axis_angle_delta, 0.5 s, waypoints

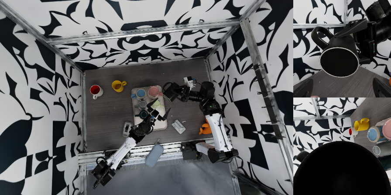R 388 -134 346, 36 89 -28, -13 -25 -96, 81. L 323 -60 330, 68 -73 7, -74 -68 1, 94. Camera 232 55 1088, 19 -3 -98, -12 -99 1

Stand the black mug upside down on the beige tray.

right position: -0.6 0.7 -1.1; rotation: 0.21 0.73 0.65 4.8; gripper: 6.3
left position: 0.0 0.0 0.0; rotation: 0.74 0.67 0.10 0.1
